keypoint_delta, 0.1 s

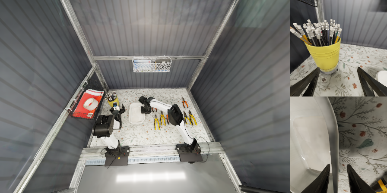R -10 843 464, -21 98 4, 98 21 4, 39. L -288 766 509, -25 16 96, 96 -4 26, 89. Camera 884, 0 77 64, 100 0 0

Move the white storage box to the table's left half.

R513439498492498502500502502 L500500500
